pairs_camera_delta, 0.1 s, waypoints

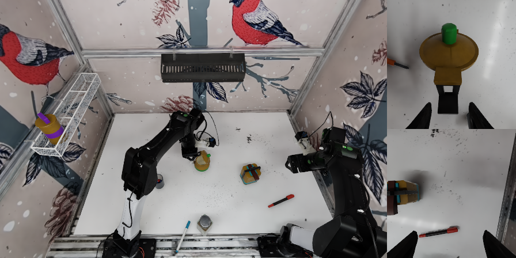R 426 142 780, -8 28 96, 98 -14 12, 80. L -10 118 885, 11 63 77, 8 77 -64, 45. Camera 883, -1 -64 -77

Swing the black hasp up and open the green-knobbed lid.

R: position x=+0 y=+1 z=+0 grip=-1 | L: position x=+10 y=-25 z=-16 rotation rx=+2.3 ry=+6.2 rz=-2.8 grip=+1
